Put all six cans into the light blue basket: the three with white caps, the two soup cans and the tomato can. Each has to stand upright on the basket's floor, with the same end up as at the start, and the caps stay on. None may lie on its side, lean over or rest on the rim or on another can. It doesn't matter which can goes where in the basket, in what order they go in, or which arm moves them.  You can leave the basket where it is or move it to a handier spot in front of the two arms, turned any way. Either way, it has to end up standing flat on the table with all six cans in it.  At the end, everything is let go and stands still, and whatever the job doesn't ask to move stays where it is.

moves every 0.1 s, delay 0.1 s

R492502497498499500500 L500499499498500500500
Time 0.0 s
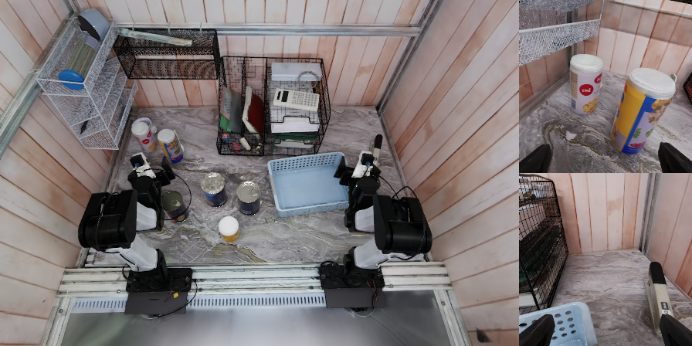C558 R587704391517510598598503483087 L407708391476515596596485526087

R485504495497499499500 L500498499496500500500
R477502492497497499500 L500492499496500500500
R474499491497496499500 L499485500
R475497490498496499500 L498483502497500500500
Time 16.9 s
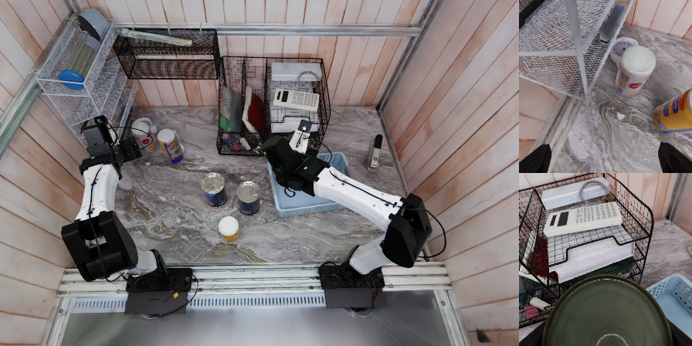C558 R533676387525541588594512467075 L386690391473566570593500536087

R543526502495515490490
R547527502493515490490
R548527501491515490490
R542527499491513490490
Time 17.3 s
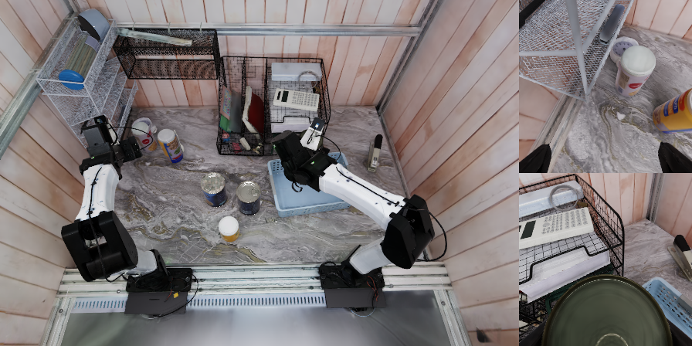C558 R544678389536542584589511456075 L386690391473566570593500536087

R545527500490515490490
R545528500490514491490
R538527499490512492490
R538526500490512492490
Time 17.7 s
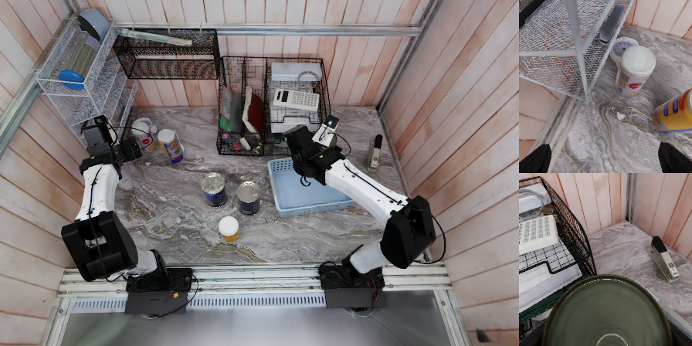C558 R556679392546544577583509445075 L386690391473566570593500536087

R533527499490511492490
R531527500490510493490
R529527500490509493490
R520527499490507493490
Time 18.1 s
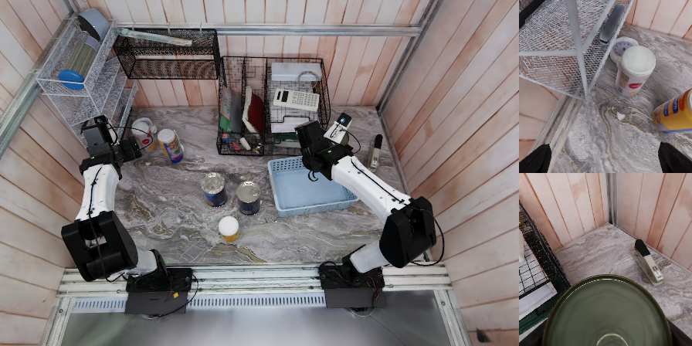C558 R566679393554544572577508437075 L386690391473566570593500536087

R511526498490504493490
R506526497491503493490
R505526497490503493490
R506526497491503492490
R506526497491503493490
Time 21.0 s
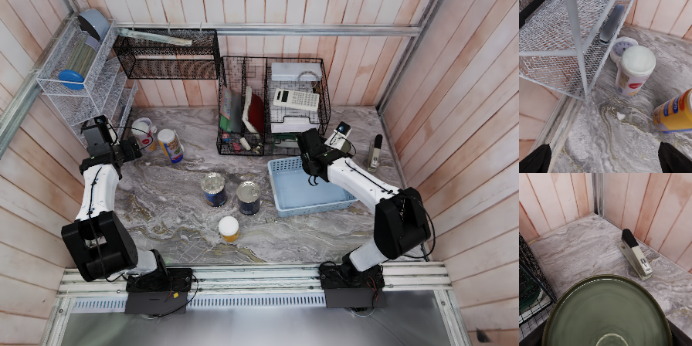C558 R570691392560546566574499433075 L386690391473566570593500536087

hold
R499506501
R499511502502500501490
R498523503
R497532504503500502490
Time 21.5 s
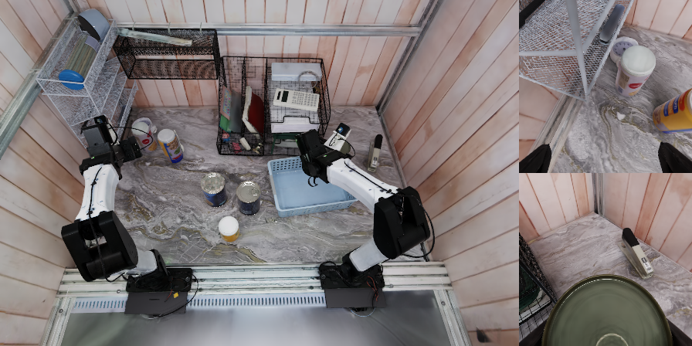C558 R570694392560546566574499433075 L386690391473566570593500536087

R497538504503500502490
R497540504503500502490
R497525505504500503490
R497519505504500503490
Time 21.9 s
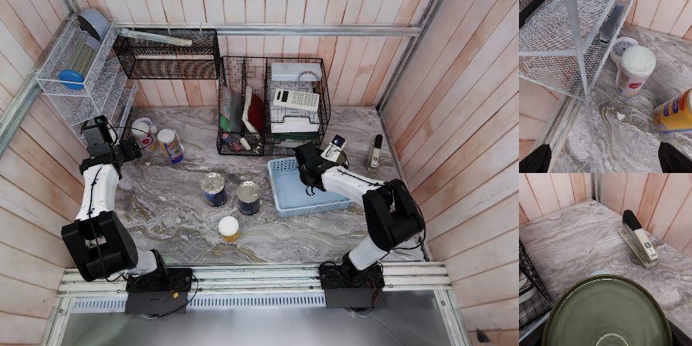C558 R570708391560547565574496433075 L386690391473566570593500536087

R497517505503500503490
R498519502501500502490
R499521499499500500490
R500513499
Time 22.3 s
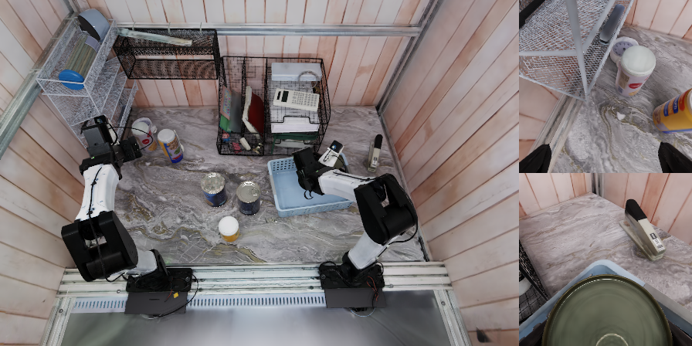C558 R570714392560546565574497433075 L386690391473566570593500536087

R499505500
hold
hold
R500502500499499501514
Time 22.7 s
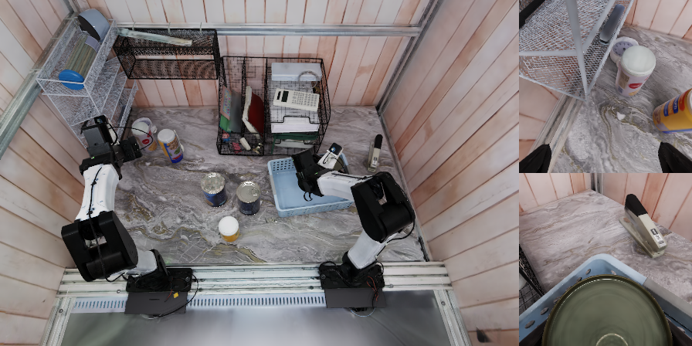C558 R570716392560546565574498433075 L386690391473566570593500536087

R500502500499499500512
R499502499499499500510
R498506497496498501500
R498508496495497501500
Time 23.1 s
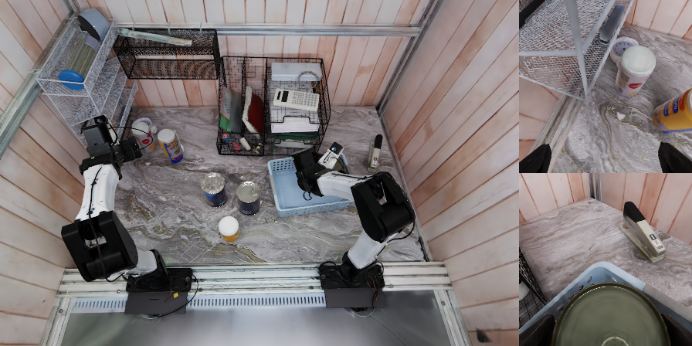C558 R570714393562543566573500431085 L386690391473566570593500536087

R498508496494497501500
R497504490492498499500
R496498484491498498500
R491487481493499498500
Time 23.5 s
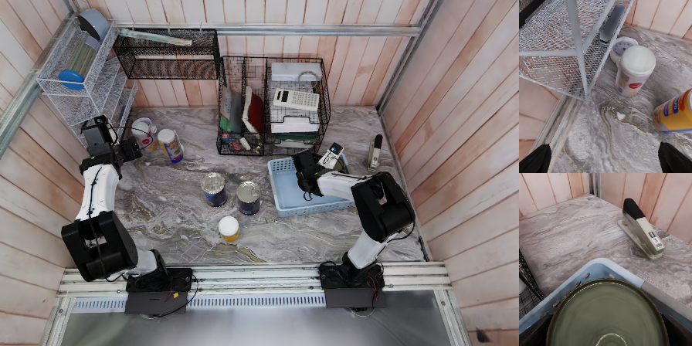C558 R570715391562545564573497432085 L386690391473566570593500536087

R485478482496499500500
R480474483498497502500
R478475483499495504500
R477480482497491505500
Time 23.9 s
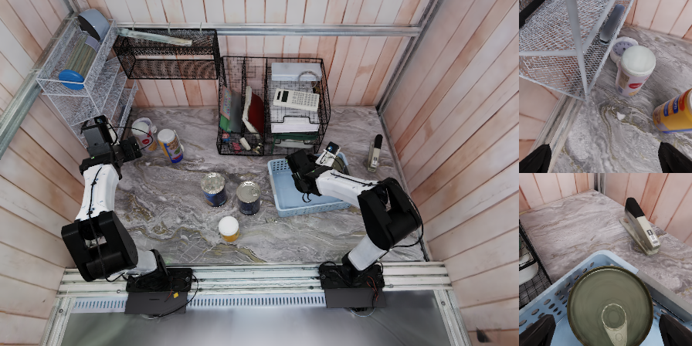C558 R565709387559548565576495435086 L386690391473566570593500536087

R475484482495487506500
R472488480492482507500
R468491478490479506500
R465494476487476504500
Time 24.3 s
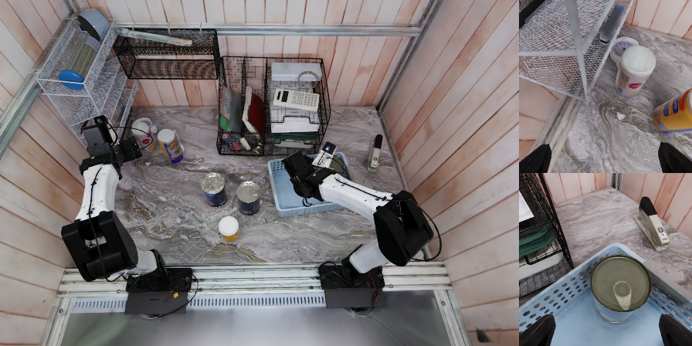C558 R557703382546552571584500445086 L386690391473566570593500536087

R463499474486474503500
R462501474485473502500
R461500474485473502500
R460500474486473501500
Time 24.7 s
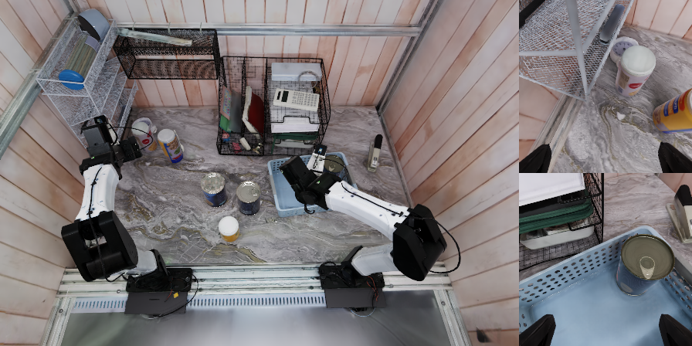C558 R548701376528560575593500464086 L386690391473566570593500536087

R458499474486472501500
R457498474487472501500
R458498474487472501500
R458498474487472501500
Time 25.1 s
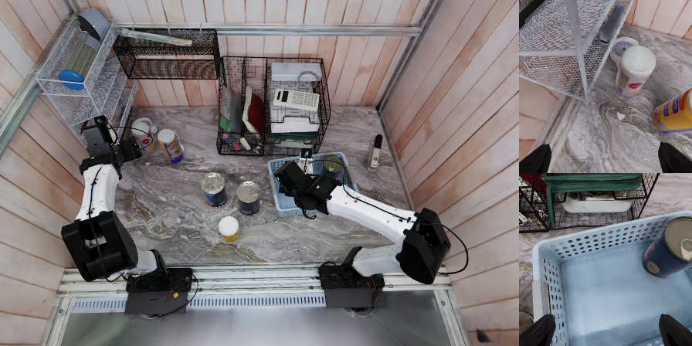C558 R535701367506571570600499492086 L386690391473566570593500536087

R458499474487472500500
R457500473488472499500
R457502473488472498500
R457505472487472496500
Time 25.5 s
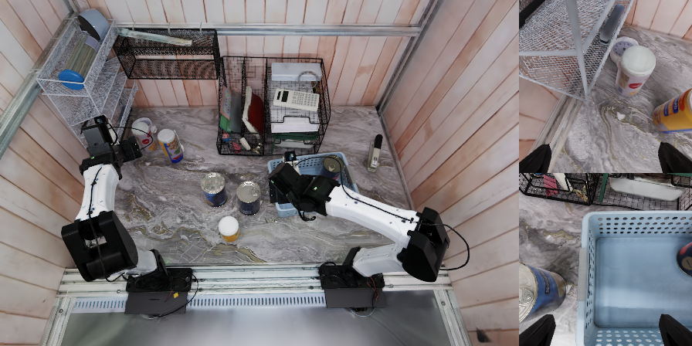C558 R523700360489578562598500518086 L386690391473566570593500536087

R458506473487472496500
R459505472487472495500
R460505472488471495500
R460505471488471494500
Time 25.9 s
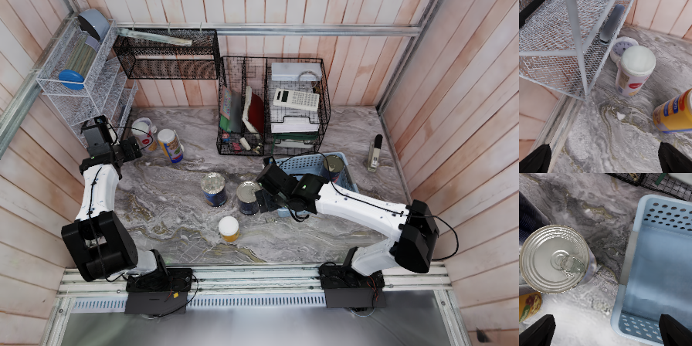C558 R511701354478584549591499542086 L386690391473566570593500536087

R461505470489471493500
R462505471489472492500
R464505471490472492500
R467505473490474492500
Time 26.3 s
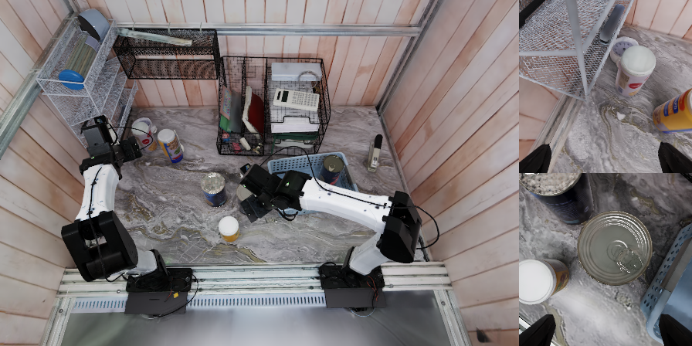C558 R499702347473590534577499564086 L386690391473566570593500536087

R469506473491475492500
R470506474491476492500
R471507474492476492500
R471509476493477492500
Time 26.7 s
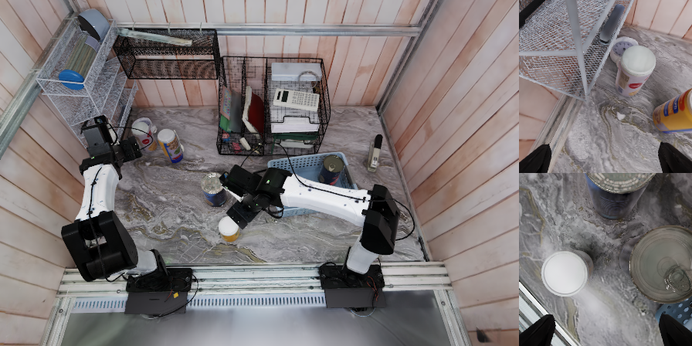C558 R489702341473593523561498579086 L386690391473566570593500536087

R471511477494477493500
R480509482495483495500
R486514485495485495500
R489517487496487495500
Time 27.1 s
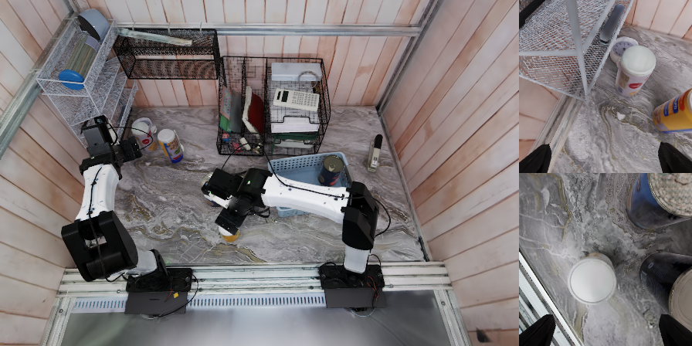C558 R481705337475596515546498589086 L386690391473566570593500536087

R488516489496489496500
R491518490496491497500
R493515491497494499500
R495514493497495500500
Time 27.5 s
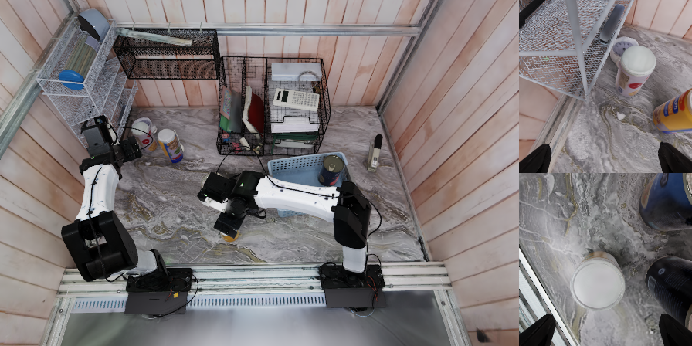C558 R480709336478597512539497592086 L386690391473566570593500536087

R495516493497496500500
R496517492497496499500
R495516493497497499500
R496517493497497499500
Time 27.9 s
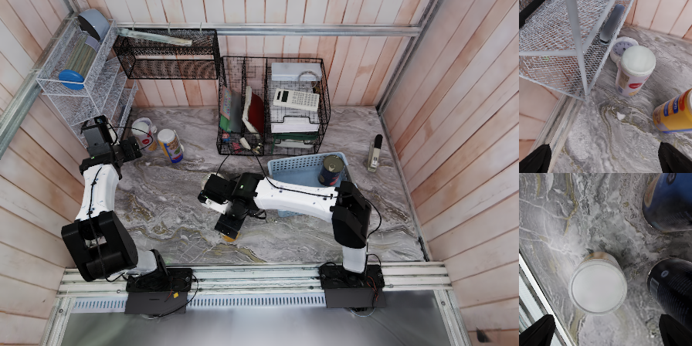C558 R480711336478597512538497593086 L386690391473566570593500536087

R496516493497497499500
R496515493497497499500
R496512493497497499500
R496511493497497499500
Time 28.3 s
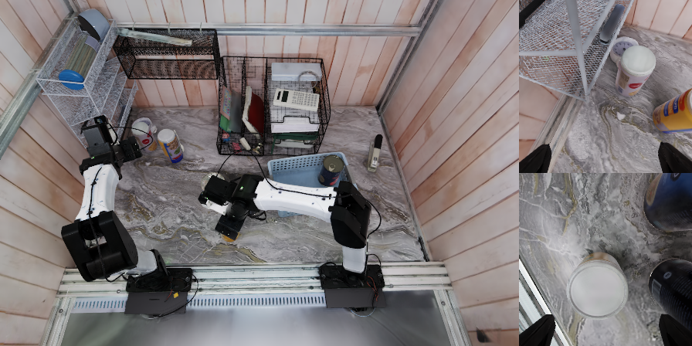C558 R480712336478597512538497593086 L386690391473566570593500536087

R497511493497497499500
R497511493496497499500
R497510493497497499500
R498506495498498499500
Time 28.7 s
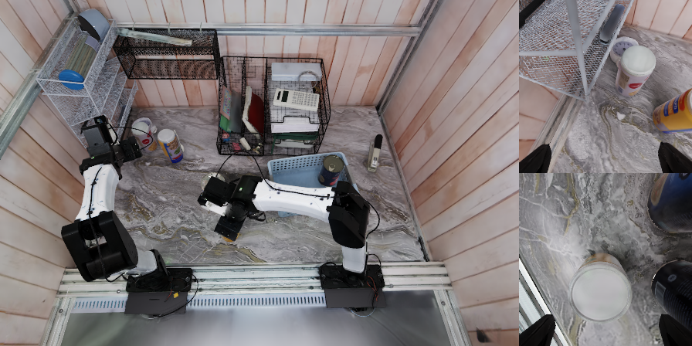C558 R479714335478597511536498593086 L386690391473566570593500536087

R498501497
hold
hold
hold
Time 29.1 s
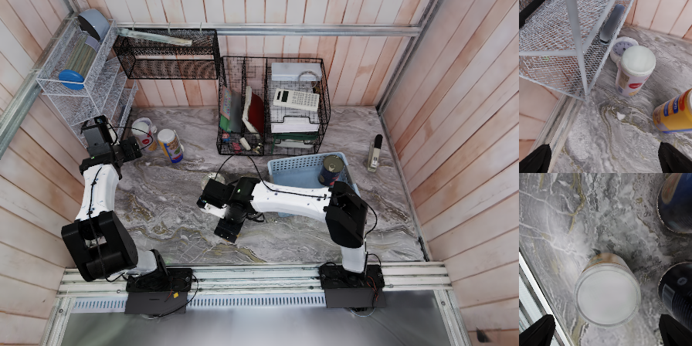C558 R479715334478597509535499594086 L386690391473566570593500536087

hold
hold
hold
R500498501
R500498501
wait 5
R495509502500500502500
R490518504501500503500
R488528504
R489537504
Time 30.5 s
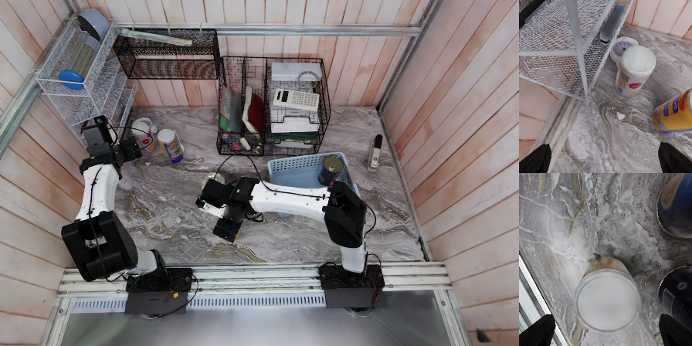C558 R477717335477597510535499594086 L386690391473566570593500536087

R493535502499500500500
R495528501499500500500
R497517501
R498510500
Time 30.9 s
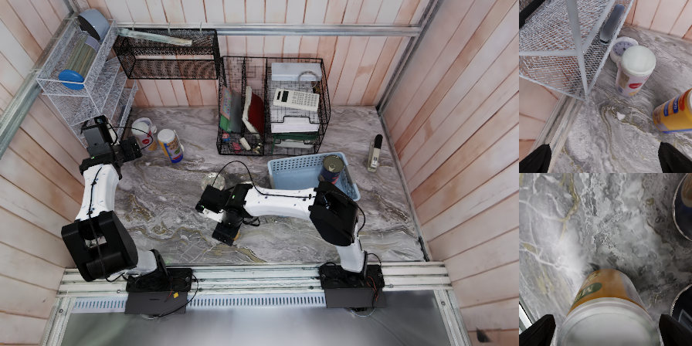C558 R476726335479597509535499594086 L386690391473566570593500536087

R499507500
R500506500
R501506500
R501506499
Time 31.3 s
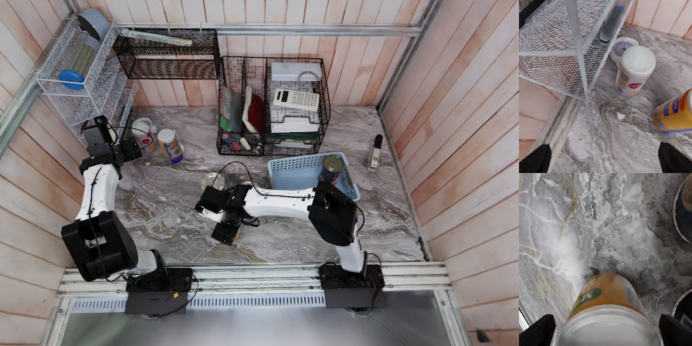C558 R475726335478597509535499594086 L386690391473566570593500536087

R501506499499500500464
R501504499500500500464
R500502500500500500481
R500502500500500500486
